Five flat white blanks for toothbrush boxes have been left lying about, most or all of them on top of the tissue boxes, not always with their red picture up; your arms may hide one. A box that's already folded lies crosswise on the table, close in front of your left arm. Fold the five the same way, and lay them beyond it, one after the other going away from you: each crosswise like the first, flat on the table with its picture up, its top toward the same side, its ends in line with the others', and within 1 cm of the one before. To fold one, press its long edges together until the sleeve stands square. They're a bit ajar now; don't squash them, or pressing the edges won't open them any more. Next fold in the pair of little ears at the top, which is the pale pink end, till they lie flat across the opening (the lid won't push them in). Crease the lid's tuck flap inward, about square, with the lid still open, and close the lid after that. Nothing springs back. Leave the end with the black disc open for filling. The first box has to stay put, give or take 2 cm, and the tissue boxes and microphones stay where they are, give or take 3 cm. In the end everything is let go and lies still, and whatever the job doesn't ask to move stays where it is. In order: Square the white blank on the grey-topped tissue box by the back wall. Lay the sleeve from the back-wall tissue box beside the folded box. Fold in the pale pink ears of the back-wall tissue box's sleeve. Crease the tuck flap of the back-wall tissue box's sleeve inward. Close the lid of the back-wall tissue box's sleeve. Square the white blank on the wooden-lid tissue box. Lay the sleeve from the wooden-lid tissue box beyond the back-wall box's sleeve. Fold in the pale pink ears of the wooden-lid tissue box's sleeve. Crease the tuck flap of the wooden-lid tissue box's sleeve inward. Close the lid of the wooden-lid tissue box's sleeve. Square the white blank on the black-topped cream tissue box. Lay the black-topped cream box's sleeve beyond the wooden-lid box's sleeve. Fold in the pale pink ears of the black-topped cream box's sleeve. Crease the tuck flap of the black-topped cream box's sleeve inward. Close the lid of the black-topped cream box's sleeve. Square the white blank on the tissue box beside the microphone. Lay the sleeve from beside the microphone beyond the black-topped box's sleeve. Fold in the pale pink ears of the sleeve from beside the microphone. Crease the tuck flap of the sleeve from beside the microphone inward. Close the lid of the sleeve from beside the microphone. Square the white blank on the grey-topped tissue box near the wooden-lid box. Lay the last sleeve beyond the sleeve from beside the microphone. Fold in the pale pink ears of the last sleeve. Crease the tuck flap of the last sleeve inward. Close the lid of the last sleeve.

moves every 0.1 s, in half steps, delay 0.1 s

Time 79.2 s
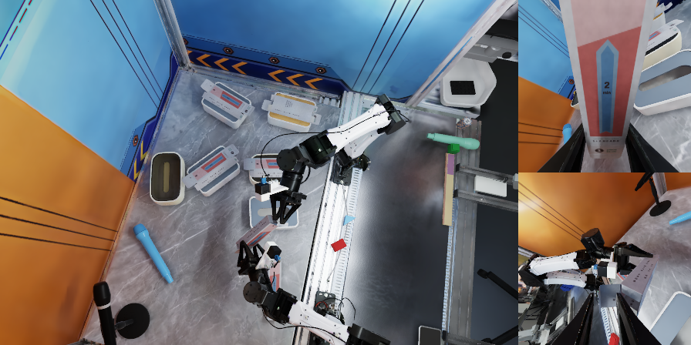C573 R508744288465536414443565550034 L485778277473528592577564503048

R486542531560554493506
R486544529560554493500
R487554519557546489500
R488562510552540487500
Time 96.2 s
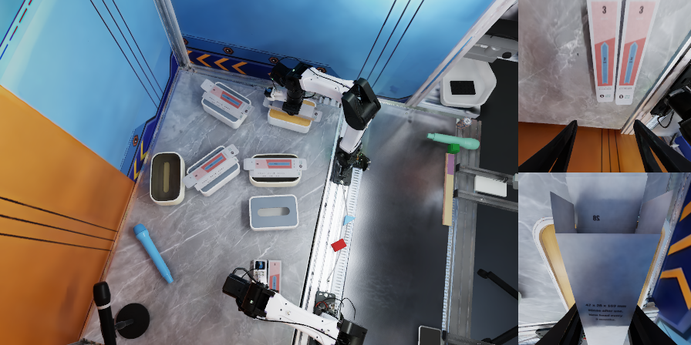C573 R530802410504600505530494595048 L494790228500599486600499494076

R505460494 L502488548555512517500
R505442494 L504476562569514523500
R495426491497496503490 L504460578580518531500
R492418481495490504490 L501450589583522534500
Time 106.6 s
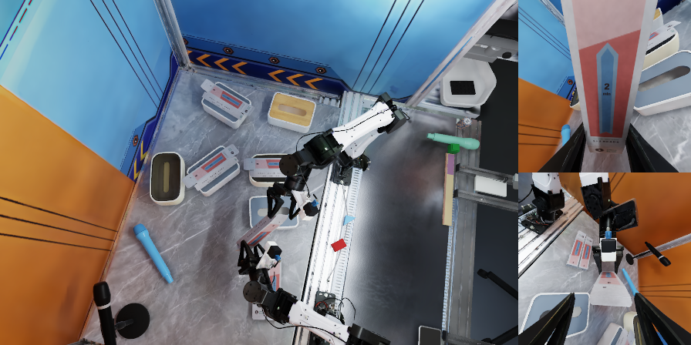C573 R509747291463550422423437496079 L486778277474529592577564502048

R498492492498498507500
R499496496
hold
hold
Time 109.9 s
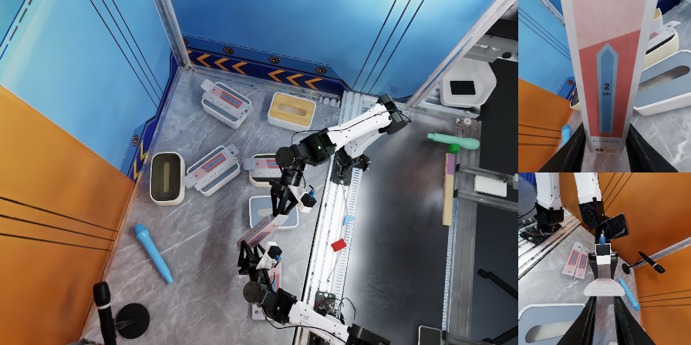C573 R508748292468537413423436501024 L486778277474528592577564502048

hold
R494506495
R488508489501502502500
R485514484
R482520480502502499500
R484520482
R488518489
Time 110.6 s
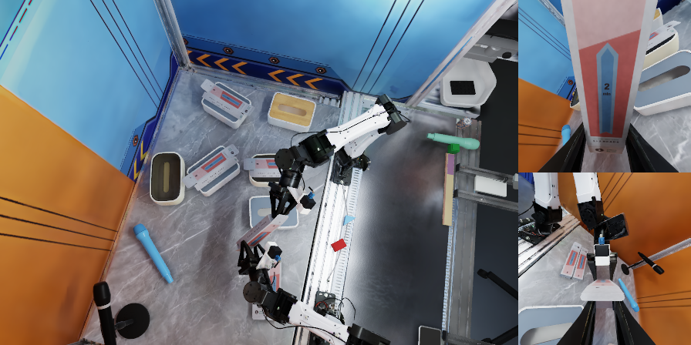C573 R506748290468537413424435501024 L486778277474528592577564502048

R489516493
R490512495
R492512494
R492512494
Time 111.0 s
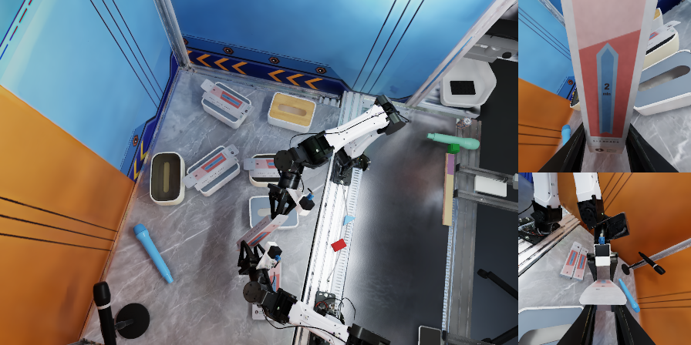C573 R506749290468537413424435501024 L486778277474528592577564502048

R493512496
R493508498
R496506499
R498506501
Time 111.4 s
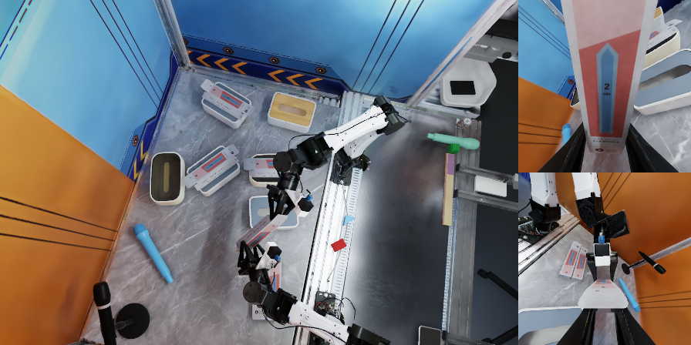C573 R505749290467537413424436501024 L485778276473529592577564503048

R500506500 L502498501
R500506500 L502498501
R500506500 L502498501
R500504500 L503498503
R500504500 L502498501
R500504500
R500504500
R502504501 L502498501
R502504501 L502498501
R502504501
R511502522500506487500
R521500544503512476500
R533486561490526445500
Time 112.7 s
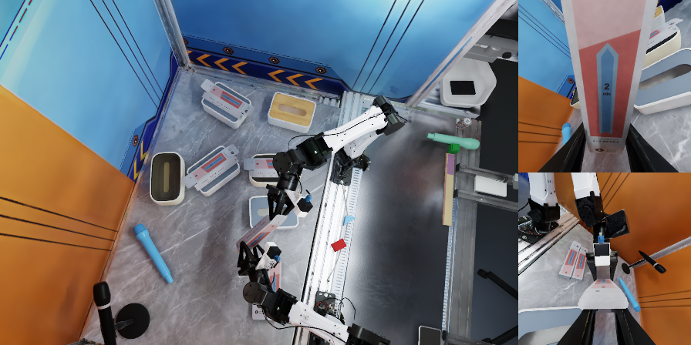C573 R506750290467539414421438502024 L485778276473529592577564503048

R539468570476538418500
R540446559463550403500
R544432541455554397500 L495504497
R541428519448556394506 L495504497
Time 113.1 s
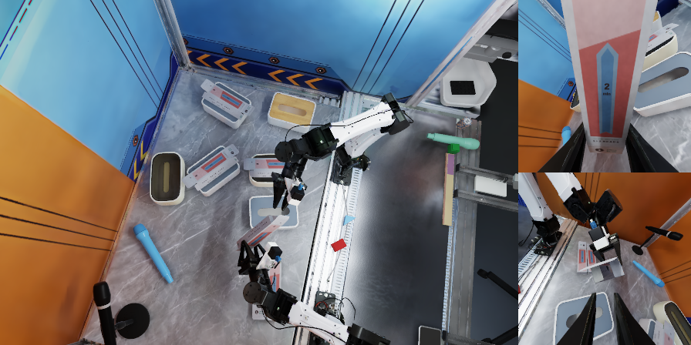C573 R509750301465545418407478529024 L486777277475527593576564502048

R534432509445560391506 L495506497
R524446495444562387516 L495504497
R514452485441564386513 L495506497
R504464478449554405517 L497504497
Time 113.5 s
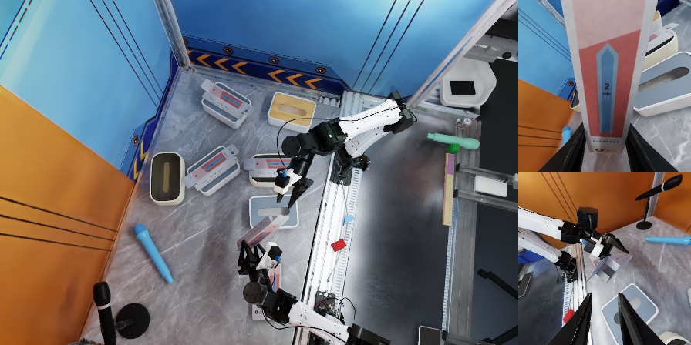C573 R513746300465546419425538554041 L486777277474527593576565502048

R495472475457544425511 L498504499
R486474475473524464506 L499504498
R483474472484508494500
R484470475491502511500
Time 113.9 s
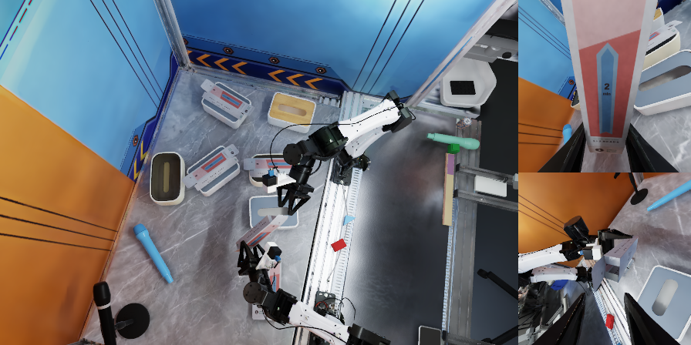C573 R513749296466548419453566559052 L485778276473528592576564503048

R487468479490498515500
R491466484490498515487
R490468486492498515487
R495470489492498515478
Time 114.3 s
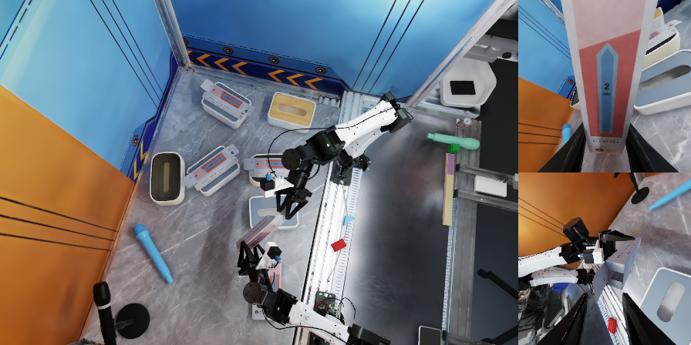C573 R512749294466547419452566558040 L485778276473528592577564503048

R495472491494498514485
R496470495494498514492
R497470497493498512500
R497470497493498512500
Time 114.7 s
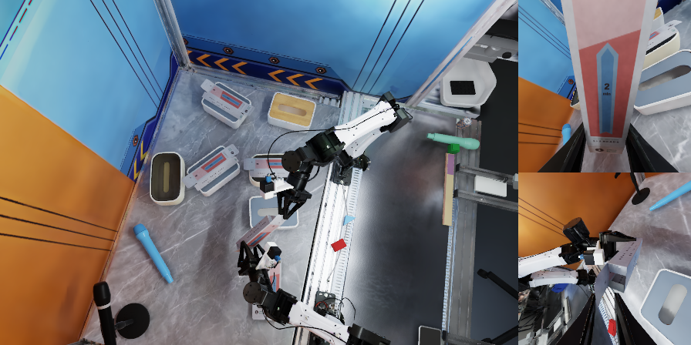C573 R512749293466547419452565558026 L485778276473528592577564503048

R497470497493498512500
R497472497493498512500
R499476498495498510500
R502482499496498507500
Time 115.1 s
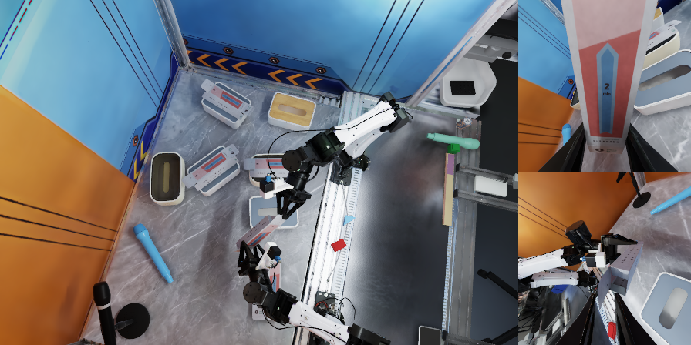C573 R511748292464544418450565557026 L485778276473528592577564503048

R504486501
R504490501
R504494501
R502498501
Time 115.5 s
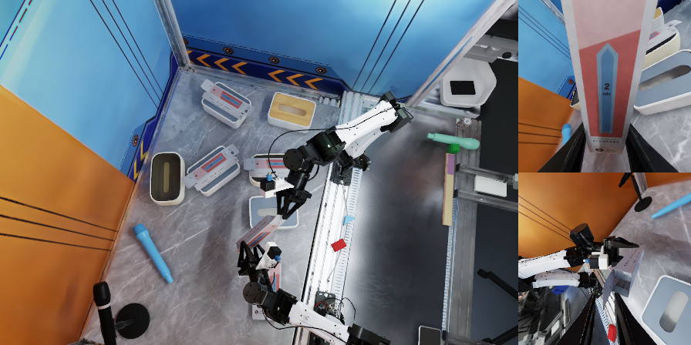C573 R511746292463543417448565556026 L485778276473528592577564503048

hold
hold
hold
hold
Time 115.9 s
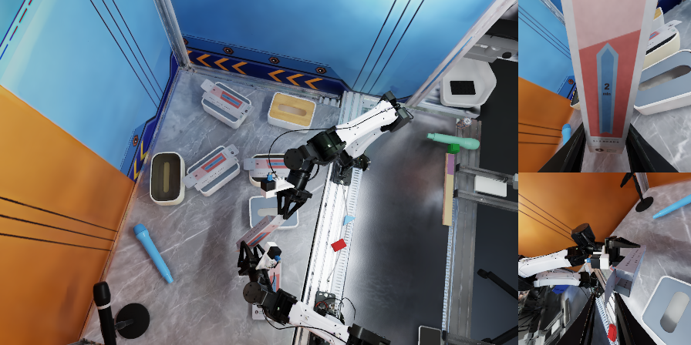C573 R511746292464542417447564556026 L485778276473528592577564503048

R500500500500500500475
R500502500500500500475
R500502500500500500491
hold
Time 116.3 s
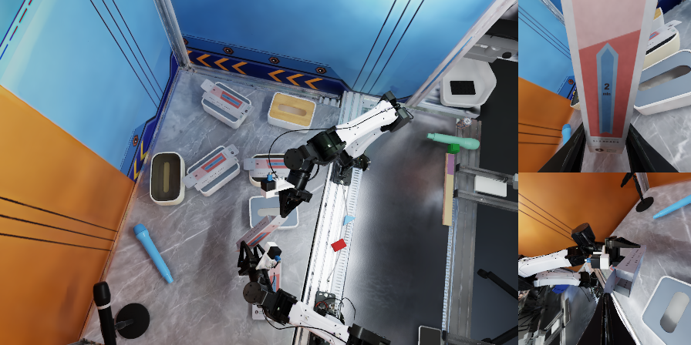C573 R511746292464542417447564556002 L486778276473528592577564503048

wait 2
R508492491489488499499
R518484482479478498499
R518484476472472498499
R515486475470472498499
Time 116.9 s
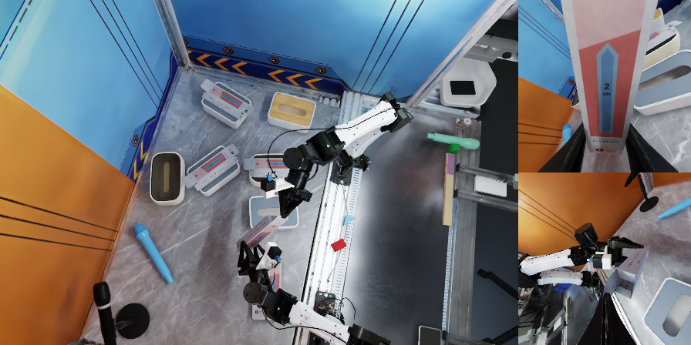C573 R512745291468537413445567549002 L486778276473528592577564503048

R511488474470472498499
R508490471470472498499 L498504501
R498500473475476499499 L496504499
R491508476477482500499 L496504499
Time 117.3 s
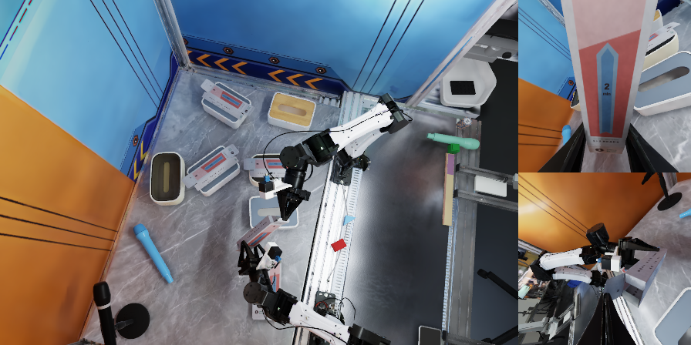C573 R512745288477526406440572534002 L486777276474528592577564502048

R490508482485486500499 L498504499
R494506487491492498499
R489508491495496497514
R485510492494498495507
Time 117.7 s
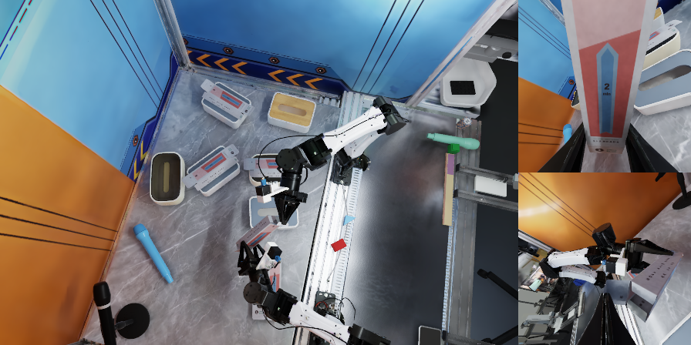C573 R511746286481520404438573527004 L485778276473528592576565503048

R484514494496500495506
R484522496498500492500
R487522500500502492500
R489520499502502491500
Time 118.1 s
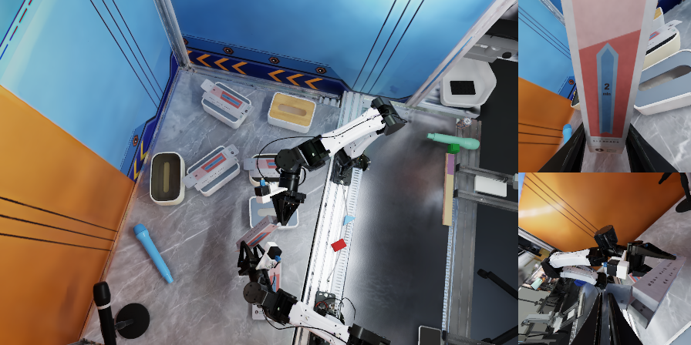C573 R510746286482517403436573525010 L485778276473528592576565503048

R493516498503504491500
R495512497505506490500
R488520510516518491510
R482524524527530492510
R479518529538540493517
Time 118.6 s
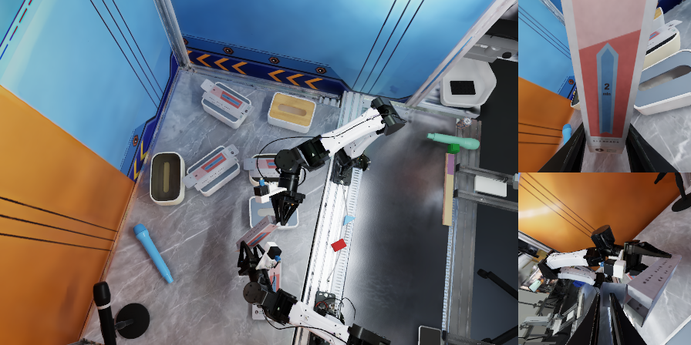C573 R509748288475524406440572534022 L485778276473528592577564503048

R479514529546548495512
R481516527554554492514
R484522530559558489508
R483530528559558489506
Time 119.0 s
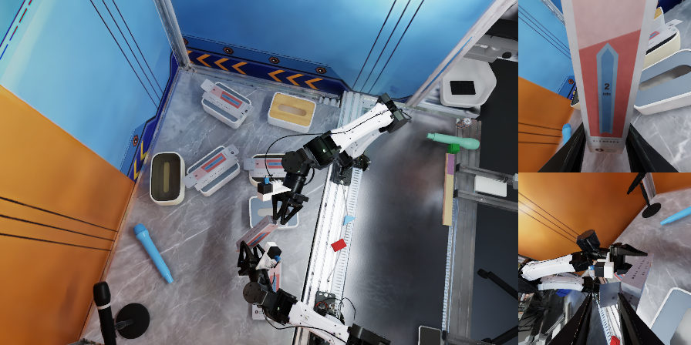C573 R509745288459540418448564557038 L485778276473528592577564503048

R483534528559556489500
R482544518555548488500
R484548509550542485500
R489546505537530485500
